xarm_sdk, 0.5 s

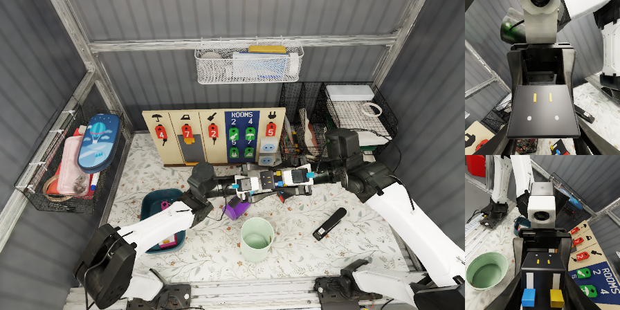R 221 -60 356, 10 94 -34, 85 9 52, 48. L 234 -51 330, 4 -99 10, -84 -9 -54, 62. Camera -112 57 900, 61 -1 -79, -4 -100 -2
right.set_servo_cartesian([221.3, -60.1, 356.5, 123.3, -51.9, 146.4])
right.set_gripper_position(449)
left.set_servo_cartesian([233.7, -51.5, 329.8, -79.3, -56.9, 173.5])
left.set_gripper_position(588)

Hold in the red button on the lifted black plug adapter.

right.set_servo_cartesian([221.6, -60.2, 356.3, 123.4, -51.8, 146.2])
right.set_gripper_position(30)
left.set_servo_cartesian([235.5, -50.9, 328.3, -79.7, -57.2, 174.1])
left.set_gripper_position(502)
